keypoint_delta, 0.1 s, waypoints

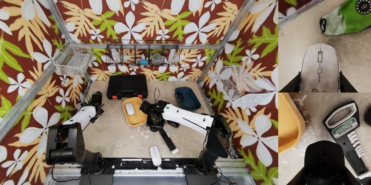R 104 687 274, 4 99 10, 99 -3 -13, 60. L -332 722 354, -42 88 24, 53 2 85, 60. Camera 795, 0 78 63, 100 0 0

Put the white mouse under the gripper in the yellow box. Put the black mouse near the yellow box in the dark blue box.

R539490525490496501480505513 L538483508511497506506501521
